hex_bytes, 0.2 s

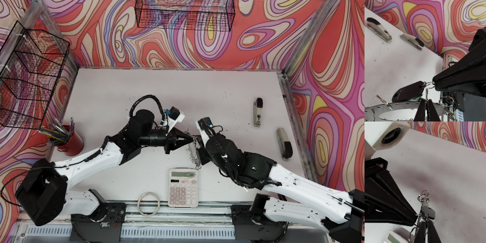R 67 694 333, -44 53 73, 86 2 51, 2. L 33 714 339, 96 26 7, 20 -51 -84, 1. Camera 932, 1 87 50, 100 -1 0

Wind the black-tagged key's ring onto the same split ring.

7F37E97F78137E07F9FFF7FA7FC8028068018D2FFF
